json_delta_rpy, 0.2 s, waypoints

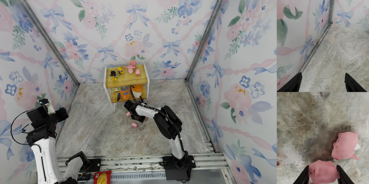R 312 -66 28, 23 -12 -97, -49 -87 -1, 44. L 252 433 280, 75 34 -57, 42 -91 0, 77. Camera -100 -71 892, 62 1 -78, -3 -100 -3

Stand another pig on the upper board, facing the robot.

{"right": {"position": {"x": -27.1, "y": 29.5, "z": 44.8}, "rotation": {"roll": 0.5, "pitch": -1.4, "yaw": 8.5}, "grip": 0.44}, "left": {"position": {"x": 0.0, "y": -0.3, "z": -0.3}, "rotation": {"roll": -0.1, "pitch": 0.3, "yaw": 0.2}}}
